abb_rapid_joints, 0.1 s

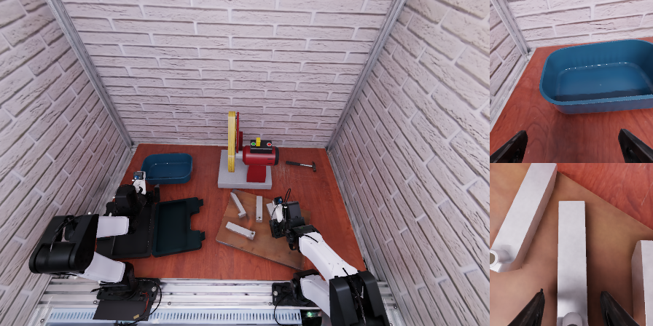R joints 13 61 23 -17 -3 -4, 251 -240 47, 52 17 -83, 31 -95 0, 52. L joints 5 85 21 41 -3 7, 380 343 94, 91 13 -40, 8 -99 -13, 89. Camera -132 -80 887, 65 -1 -76, 2 -100 3
T_ROB_R: MoveAbsJ [12.9,61.1,23.1,-17.5,-3.3,-4.2], vmax, fine, tool0;
T_ROB_R: g_MoveTo 52.4;
T_ROB_L: MoveAbsJ [4.8,85.0,21.0,41.0,-3.2,7.2], vmax, fine, tool0;
T_ROB_L: g_MoveTo 89.0;

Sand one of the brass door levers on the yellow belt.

T_ROB_R: MoveAbsJ [13.2,62.0,22.8,-15.5,-2.9,-4.1], vmax, fine, tool0;
T_ROB_R: g_MoveTo 51.2;
